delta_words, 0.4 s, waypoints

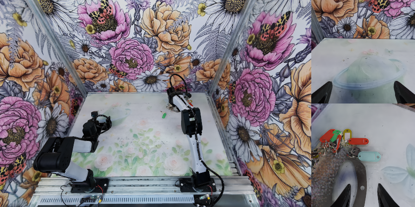R 217 833 673, 55 77 33, 49 2 -87, 40. L -378 775 527, -1 25 97, 100 -1 1, 92. Camera 885, 0 76 65, 100 0 0

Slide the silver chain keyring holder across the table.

R left 8 down 43 away 3 cw 1 open 1 L right 0
